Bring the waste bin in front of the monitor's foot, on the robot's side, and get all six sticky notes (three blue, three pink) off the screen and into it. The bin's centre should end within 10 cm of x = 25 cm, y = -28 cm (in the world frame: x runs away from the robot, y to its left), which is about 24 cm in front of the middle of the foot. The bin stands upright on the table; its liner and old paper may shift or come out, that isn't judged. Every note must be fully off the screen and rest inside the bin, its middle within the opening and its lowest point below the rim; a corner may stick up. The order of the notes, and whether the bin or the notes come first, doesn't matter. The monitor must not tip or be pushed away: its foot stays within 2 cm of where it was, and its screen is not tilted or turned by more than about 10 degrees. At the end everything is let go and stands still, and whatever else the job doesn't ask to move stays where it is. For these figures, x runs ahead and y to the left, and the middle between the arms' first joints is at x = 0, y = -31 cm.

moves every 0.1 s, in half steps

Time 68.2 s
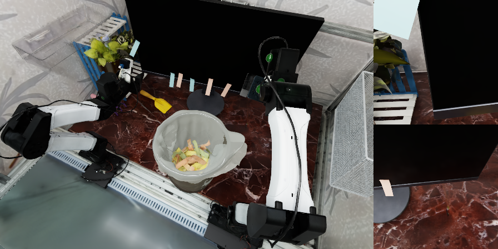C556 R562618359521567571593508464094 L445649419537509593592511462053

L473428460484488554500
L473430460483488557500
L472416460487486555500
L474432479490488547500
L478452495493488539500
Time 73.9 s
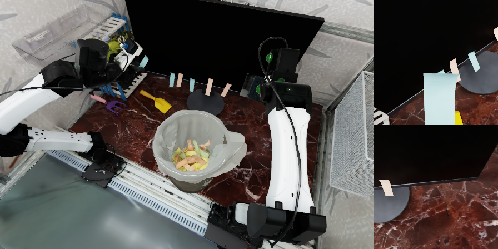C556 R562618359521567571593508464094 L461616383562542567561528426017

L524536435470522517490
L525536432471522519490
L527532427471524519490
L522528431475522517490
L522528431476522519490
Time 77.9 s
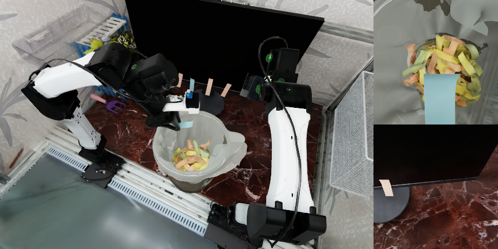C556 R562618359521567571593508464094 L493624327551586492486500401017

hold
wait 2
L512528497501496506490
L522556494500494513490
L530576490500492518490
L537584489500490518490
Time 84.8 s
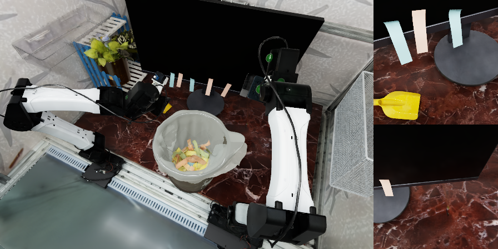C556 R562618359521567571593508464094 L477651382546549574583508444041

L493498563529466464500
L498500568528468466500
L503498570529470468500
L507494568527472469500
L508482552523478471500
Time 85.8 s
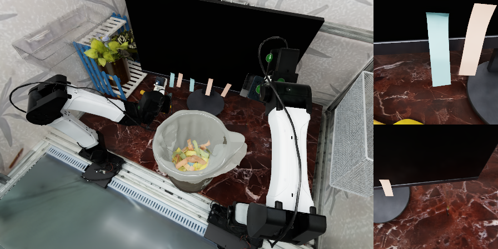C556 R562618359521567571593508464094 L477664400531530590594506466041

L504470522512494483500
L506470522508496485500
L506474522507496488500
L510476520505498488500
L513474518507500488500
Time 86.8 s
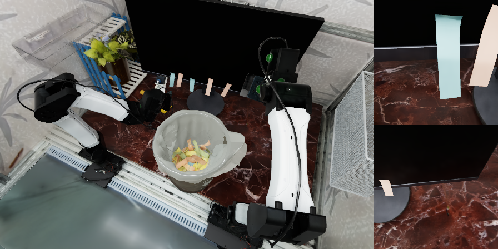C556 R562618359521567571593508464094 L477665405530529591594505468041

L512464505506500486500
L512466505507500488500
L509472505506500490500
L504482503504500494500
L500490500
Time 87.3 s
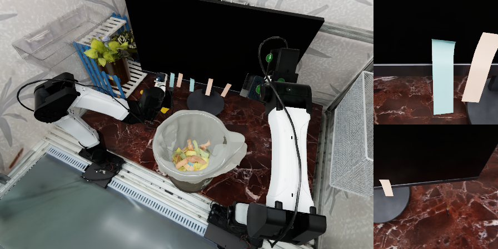C556 R562618359521567571593508464094 L479661405531524592595501468041

L498496501
hold
hold
hold
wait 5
L507506514499500498500
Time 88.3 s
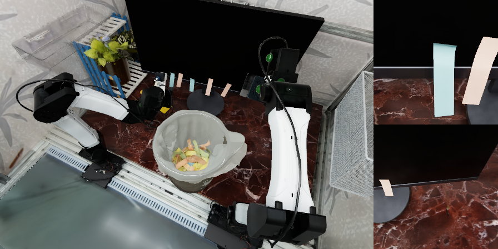C556 R562618359521567571593508464094 L478660406531524592595500468041

L515512531
L521516543
L525522546
L519518531
L515512517
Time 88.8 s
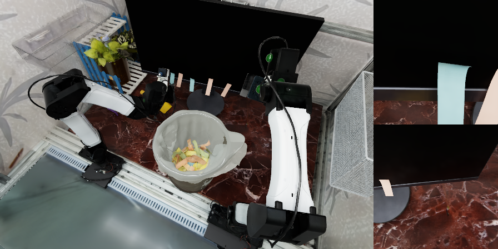C556 R562618359521567571593508464094 L480662413530524592595500469041

L515508508499502498467
L512510507499502498467
L511514508498502501484
L506516508
L507516505
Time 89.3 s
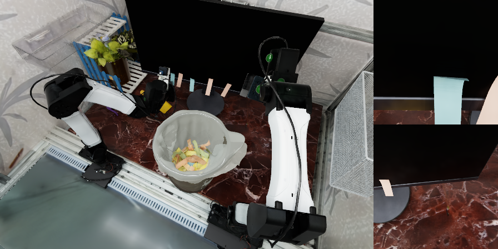C556 R562618359521567571593508464094 L481661415531524592595499468008

L506514504
L500506482
L493494463
L491476440495504503500
L486462422489508505500
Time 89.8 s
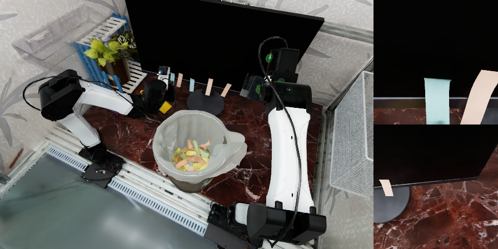C556 R562618359521567571593508464094 L482656410534523591594498465008

L489456410480516514500
L495456404471522523500
L507460405466528530500
L510474406463534538500
L511498408460536546500
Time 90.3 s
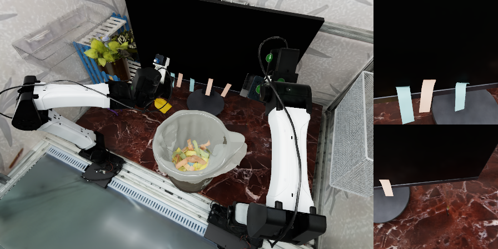C556 R562618359521567571593508464094 L486636393549534581586496450008

L510508406460540551500
L511510403462540550500
L512512403464542549500
L512520403467540550500
L511524403469540551500
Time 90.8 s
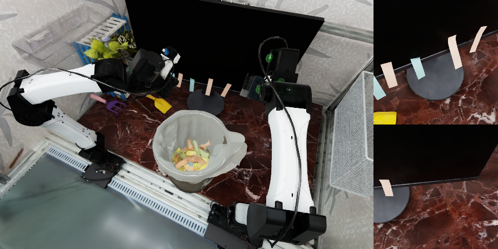C556 R562618359521567571593508464094 L491626376559556558570500429008

L501530426476530543500
L501530426478530542500
L501528421481532543500
L506524430485528537500
L505526424485530538500
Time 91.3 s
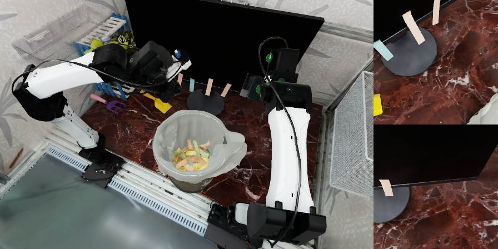C556 R562618359521567571593508464094 L494623362558571540555502417008

L502530419484532541500
L504530431488528535500
L503540425488530539500
L500550422488532544500
L502544432489526537500
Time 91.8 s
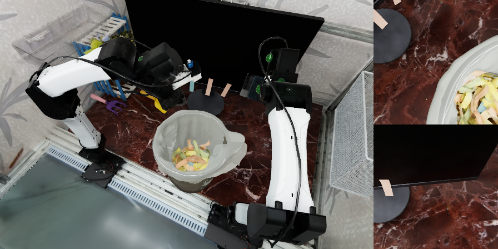C556 R562618359521567571593508464094 L497622350553581526540503408008

L500560431490528538500
L494570429492530542500
L499562438493526535500
L500572437493528537500
L498582441493528537500
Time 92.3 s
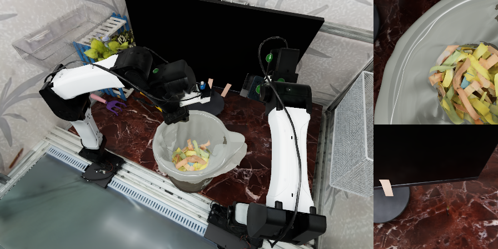C556 R562618359521567571593508464094 L499630338543590513523503403008

L497580444493526537500
L495592445493526537500
L493604450496526538500
L491612453496526538500
L493618459496526533500
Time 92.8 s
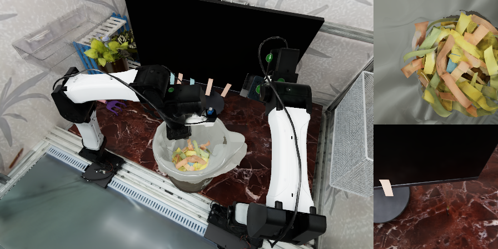C556 R562618359521567571593508464094 L499644329527596503506502400008

L495620467498524528500
L495618471499522525500
L498616479498520519500
L498614483499518516500
L497610488498516514500
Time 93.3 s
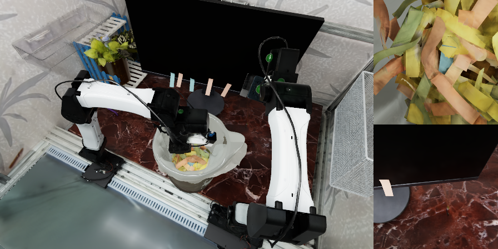C556 R562618359521567571593508464094 L497663326516599500494501400008

L497584490499512512500
L500576491499510507500
L498572492499510507500
L493572495501508511500
L491562495501508511500
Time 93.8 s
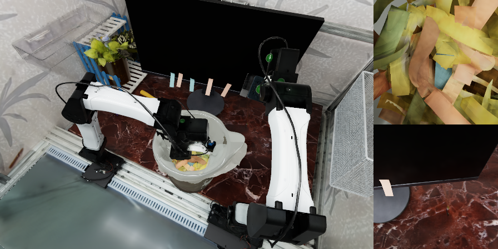C556 R562618359521567571593508464094 L499672325517599499488501401008

L491558495501506511500
L487558495499506512500
L485556496500504513500
L483556497500504513500
L484554499500502513500
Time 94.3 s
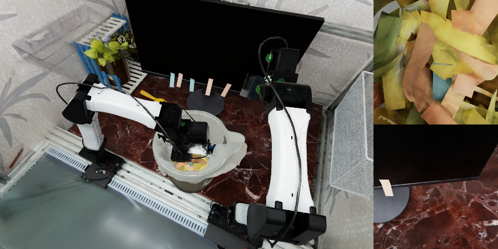C556 R562618359521567571593508464094 L499676325518598498486501401008

L481554498500502513500
L482548500500502513500
L480542501501502515500
L480538501501500515500
L480538501501500515500
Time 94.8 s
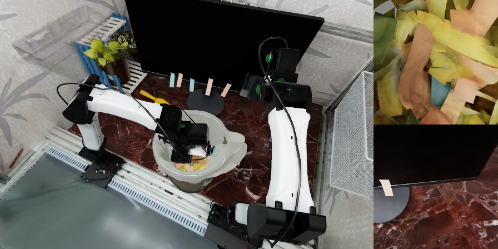C556 R562618359521567571593508464094 L500678325518598498485500401008

L480536501501500515500
L480536501501500515500
L480532501500500513500
L482520500500500509500
L489508501
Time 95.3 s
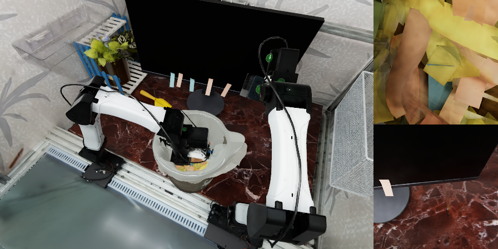C556 R562618359521567571593508464094 L498683325512599498485500401008

L496500500
hold
hold
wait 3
L500450500500496500534
L502400499501494497534
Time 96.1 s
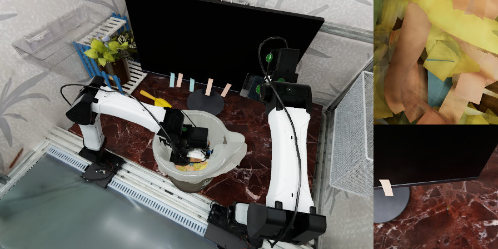C556 R562618359521567571593508464094 L497682325511599498485500401025

L513354498500490487517
L514336497498488479500
L500338509498482474500
L491338518498478470500
L487348533501472462500
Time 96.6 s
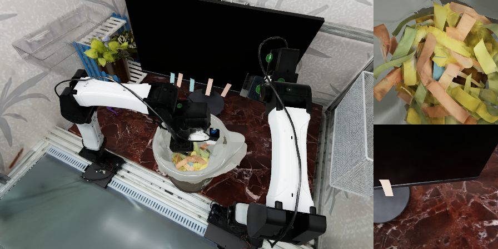C556 R562618359521567571593508464094 L501655324523597497491499400041

L485356547503468456500
L482376562505464455500
L484386568506460453500
L487404573508458452500
L489418577508456454500
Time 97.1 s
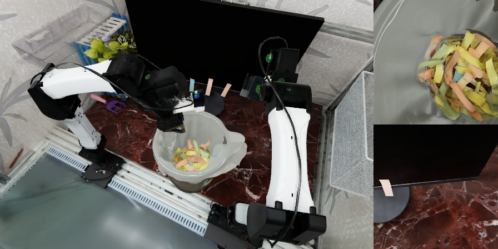C556 R562618359521567571593508464094 L495633336548588506512501401041

L490438583511454454500
L491446587511452454500
L490456589513450454500
L491458591515448453500
L491464591517448454500
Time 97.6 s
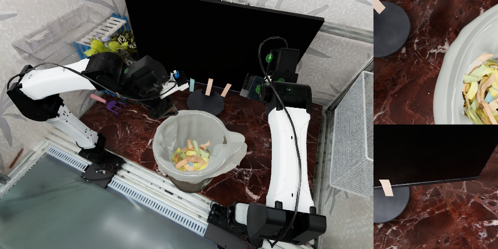C556 R562618359521567571593508464094 L489630349557579525537503407041

L491468591519448453500
L489474592522446454500
L488476593522446454500
L488482593524446455500
L488488593527446455500
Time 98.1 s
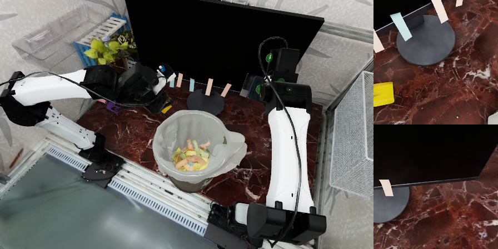C556 R562618359521567571593508464094 L483635365557566550563505422041

L495478567521460461500
L496480564524460462500
L494486565524460459500
L491490558523464464500
L490498561524464466500
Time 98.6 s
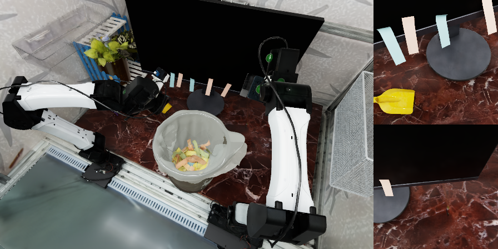C556 R562618359521567571593508464094 L479644376549554568578507438041

L494496561526464463500
L493502559526464463500
L494506561527466464500
L500506564529468464500
L504512567528468466500
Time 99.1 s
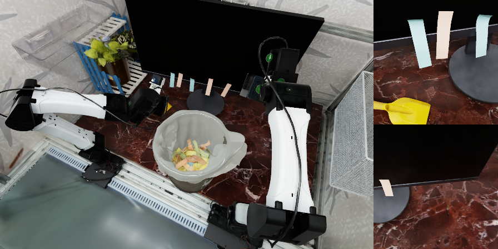C556 R562618359521567571593508464094 L475656388538541583589507455041

L506496548523476471500
L513480545522482472500
L514472547519486471500
L511482550517486476500
L510490542515488481500
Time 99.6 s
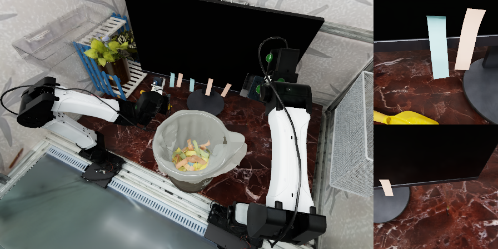C556 R562618359521567571593508464094 L476661396532532589593505465041

L513484531515492481500
L512480525514492482500
L507474519512494483500
L507474519510494484500
L505474520509496487500
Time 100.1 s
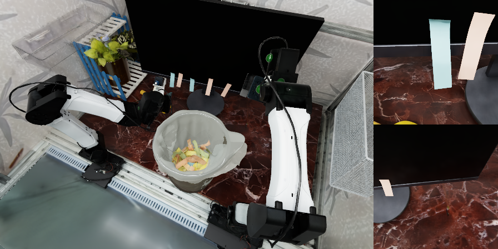C556 R562618359521567571593508464094 L477662400531528591594503467041

L509480522507496488500
L511482522506498490500
L513482518505500488500
L513476514505500488500
L513472509507500488500
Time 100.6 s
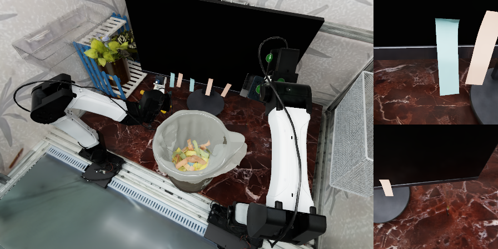C556 R562618359521567571593508464094 L477664403530528591595503468041

L512472507507500488500
L512472505507500488500
L512474505505500488500
L510474506505498488500
L509478505505498491500
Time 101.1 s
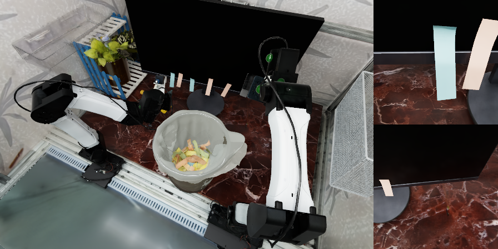C556 R562618359521567571593508464094 L478663403531526591595502468041

L506480504503498492500
L506484504504498494500
L504488503
L501494502
hold
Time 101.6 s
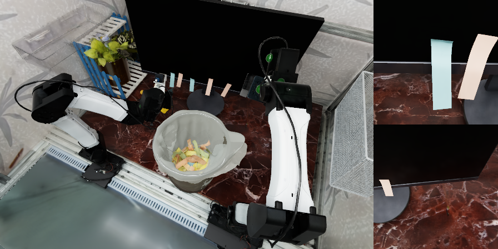C556 R562618359521567571593508464094 L479660403531524592595499468041

hold
hold
L505506515497500499500
L512510530
L516512537498500496500
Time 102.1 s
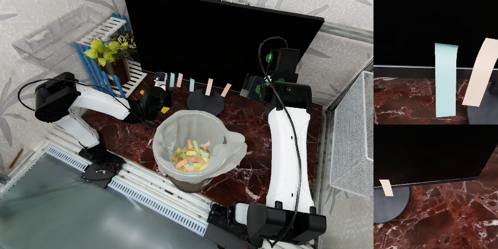C556 R562618359521567571593508464094 L479661406529524593595499470041

L518510531497504495500
L517504516499506494500
L516498514500506496500
L515498513500506496500
L512502516
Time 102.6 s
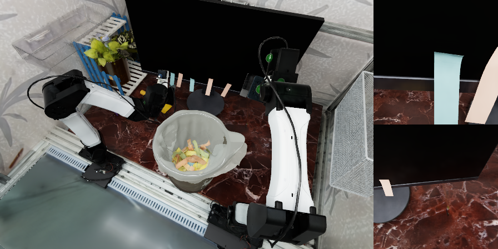C556 R562618359521567571593508464094 L481662411529524593596497471041

L512504516
L512504514
L512504512
L510504511
L510502506
